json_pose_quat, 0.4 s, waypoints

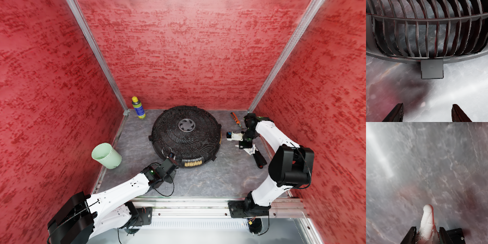R 322 -352 106, 0 1 -100, 92 -39 -1, 21. L 202 115 57, 41 -18 -90, -41 -91 -1, 50. Camera -25 52 797, 63 -4 -77, -6 -100 1
{"right": {"position": [0.322, -0.352, 0.106], "rotation": [0.003, -0.834, -0.552, 0.000], "gripper": 0.021}, "left": {"position": [0.202, 0.115, 0.057], "rotation": [0.045, 0.952, -0.205, 0.225], "gripper": 0.050}}

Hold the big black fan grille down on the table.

{"right": {"gripper": 0.000}, "left": {"position": [0.209, 0.110, 0.066], "rotation": [0.046, 0.948, -0.200, 0.242], "gripper": 0.049}}
